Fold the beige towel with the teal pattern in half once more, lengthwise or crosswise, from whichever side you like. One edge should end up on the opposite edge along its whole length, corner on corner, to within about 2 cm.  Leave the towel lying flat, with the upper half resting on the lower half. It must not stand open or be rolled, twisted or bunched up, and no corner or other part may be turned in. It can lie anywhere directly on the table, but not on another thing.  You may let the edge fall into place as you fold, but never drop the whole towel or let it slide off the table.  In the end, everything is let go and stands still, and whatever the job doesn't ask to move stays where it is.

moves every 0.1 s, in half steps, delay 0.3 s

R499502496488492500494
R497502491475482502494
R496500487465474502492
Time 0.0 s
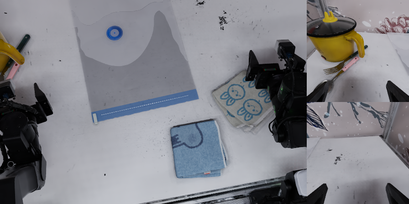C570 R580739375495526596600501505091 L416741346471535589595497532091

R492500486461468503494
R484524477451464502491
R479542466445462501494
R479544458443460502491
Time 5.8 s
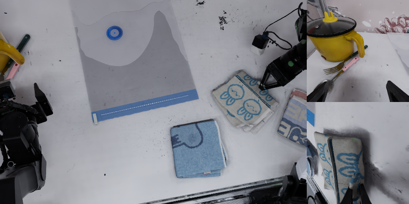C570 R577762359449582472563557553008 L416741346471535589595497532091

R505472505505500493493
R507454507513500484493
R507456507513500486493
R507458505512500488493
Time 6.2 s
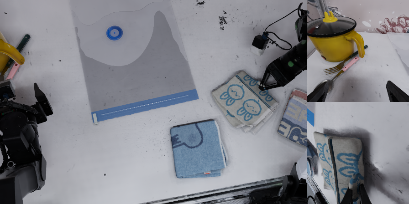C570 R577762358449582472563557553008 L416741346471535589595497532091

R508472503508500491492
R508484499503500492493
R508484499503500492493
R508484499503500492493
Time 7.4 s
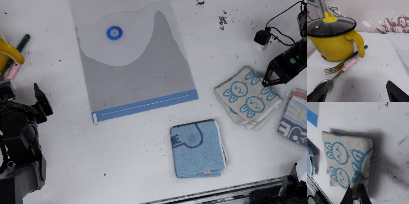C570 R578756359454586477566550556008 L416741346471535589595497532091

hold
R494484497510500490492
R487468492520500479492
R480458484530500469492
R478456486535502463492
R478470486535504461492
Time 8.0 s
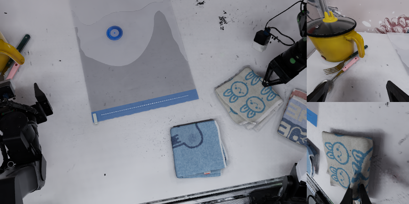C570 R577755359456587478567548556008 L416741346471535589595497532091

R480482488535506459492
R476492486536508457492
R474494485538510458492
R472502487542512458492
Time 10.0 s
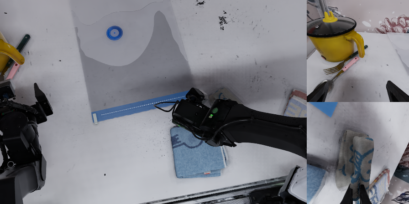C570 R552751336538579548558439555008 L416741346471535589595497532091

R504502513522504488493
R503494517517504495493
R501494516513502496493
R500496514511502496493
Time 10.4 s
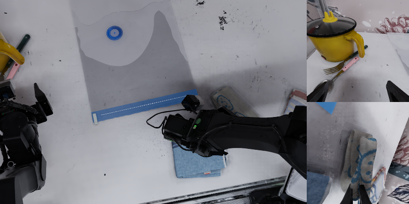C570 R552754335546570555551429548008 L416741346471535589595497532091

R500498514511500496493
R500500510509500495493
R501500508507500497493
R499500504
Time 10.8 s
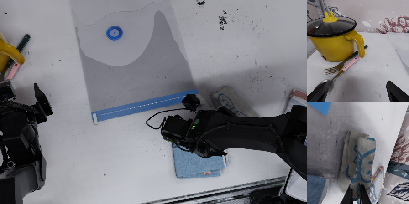C570 R552753336547568557551427545008 L416741346471535589595497532091

hold
hold
hold
R498502500
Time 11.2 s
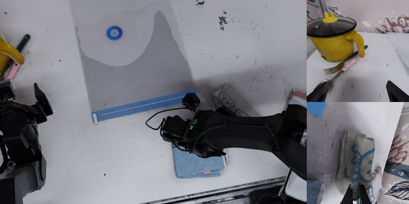C570 R553753337548565559550424542008 L416741346471535589595497532091

hold
hold
hold
hold
R500502498498500500514
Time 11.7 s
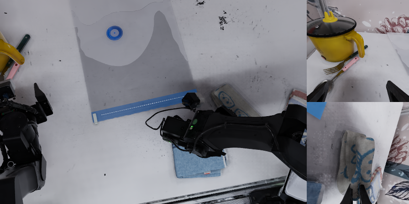C570 R552753337548565559550424542008 L416741346471535589595497532091

R500502498498500500512
R500502498498500500510
hold
hold
hold
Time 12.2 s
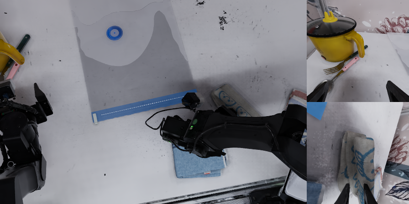C570 R552753337548565559550424542020 L416741346471535589595497532091

R493492491
R485482481
R480462472490500510506
R483448469481502517506
R495430471473504526500
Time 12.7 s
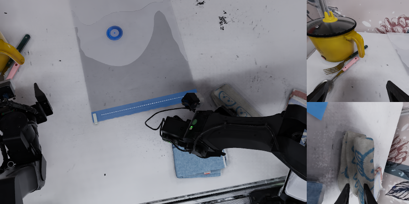C570 R552752337548565560550424542020 L416741346471535589595497532091

R498416475470502531500
R503438480474500522500
R511470484480500509500
R513496484484498497500
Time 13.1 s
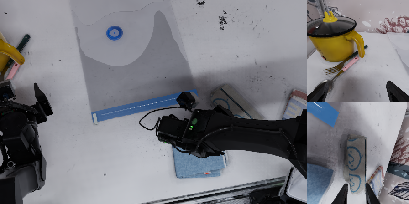C570 R547745334540573556557433547026 L416741346471535589595497532091

R512502488489498496500
R510500492492498497500
R507500495494500499500
R507498497
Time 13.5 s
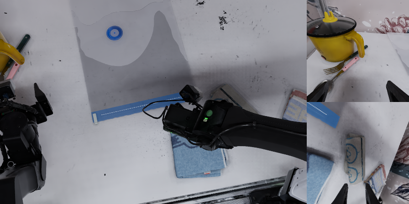C570 R547739332535579550562440551026 L416741346471535589595497532091

R504498499
hold
hold
R500496500
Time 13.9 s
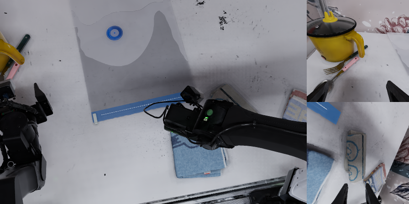C570 R548740332536580548561441553026 L416741346471535589595497532091

R500496500
hold
hold
hold
hold
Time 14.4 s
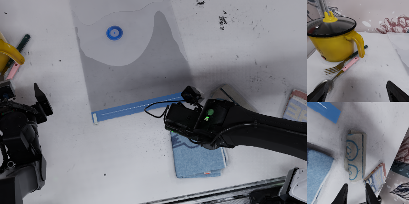C570 R548739332535580548562442553026 L416741346471535589595497532091

hold
hold
hold
hold
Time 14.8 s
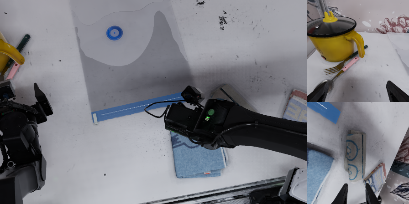C570 R548739332535580548562442553026 L416741346471535589595497532091

hold
hold
hold
hold
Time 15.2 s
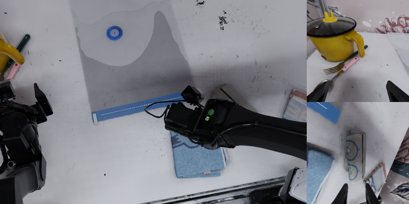C570 R548739332535580548562442553026 L416741346471535589595497532091

hold
hold
hold
hold
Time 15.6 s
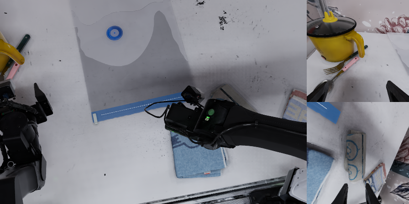C570 R548739332535580548562442553026 L416741346471535589595497532091

done
